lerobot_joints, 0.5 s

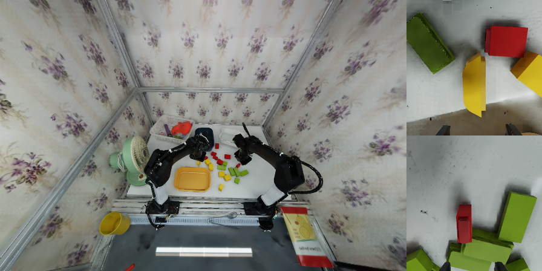R joints 21 96 72 -68 8 78, 272 -213 97, 5 -12 -99, -82 -57 3, 30. L joints -38 103 77 -54 -4 -19, 301 91 87, 20 -5 -98, -29 -96 -1, 40. Camera -148 66 854, 66 -1 -75, 1 -100 2
{"right_j1.pos": 21.2, "right_j2.pos": 95.6, "right_j3.pos": 71.6, "right_j4.pos": -67.7, "right_j5.pos": 7.9, "right_j6.pos": 77.5, "right_grip.pos": 34, "left_j1.pos": -38.0, "left_j2.pos": 103.0, "left_j3.pos": 77.5, "left_j4.pos": -53.8, "left_j5.pos": -3.7, "left_j6.pos": -19.2, "left_grip.pos": 44}

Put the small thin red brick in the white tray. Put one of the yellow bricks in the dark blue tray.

{"right_j1.pos": 20.6, "right_j2.pos": 98.0, "right_j3.pos": 66.5, "right_j4.pos": -58.1, "right_j5.pos": 7.5, "right_j6.pos": 76.9, "right_grip.pos": 33, "left_j1.pos": -37.4, "left_j2.pos": 105.3, "left_j3.pos": 71.1, "left_j4.pos": -43.0, "left_j5.pos": -3.6, "left_j6.pos": -19.1, "left_grip.pos": 43}
